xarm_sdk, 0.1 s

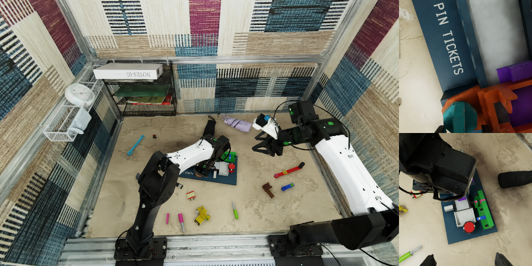R 296 -151 298, 29 67 -68, 91 -41 -1, 52. L 307 61 68, 14 22 -97, 90 -44 3, 29. Camera -109 69 863, 63 0 -78, -2 -100 -1
right.set_servo_cartesian([295.7, -151.1, 297.8, -178.9, -47.3, 65.0])
right.set_gripper_position(497)
left.set_servo_cartesian([306.5, 61.3, 68.1, 178.3, -14.8, 64.5])
left.set_gripper_position(276)

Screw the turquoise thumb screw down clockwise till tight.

right.set_servo_cartesian([295.5, -151.1, 298.0, -178.9, -47.3, 65.0])
right.set_gripper_position(502)
left.set_servo_cartesian([306.0, 67.0, 67.7, 178.7, -14.9, 63.6])
left.set_gripper_position(277)
